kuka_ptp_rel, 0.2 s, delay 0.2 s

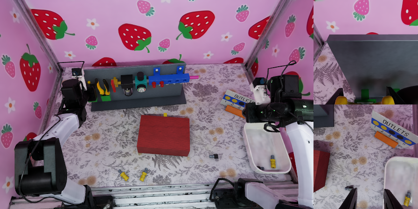R joints -6 65 78 -74 -3 -6, 255 -327 264, 50 0 -86, 0 -100 0, 39. L joints 3 90 53 14 0 0, 476 326 184, 90 4 -43, 4 -100 0, 56. Camera -90 42 874, 55 -4 -84, -5 -100 1

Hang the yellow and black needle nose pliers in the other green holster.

R: GRIP(38.1)
L: PTP_REL {A1 -0.02, A2 0.13, A3 -0.46, A4 0.65, A5 -0.02, A6 -0.01}
L: GRIP(15.4)
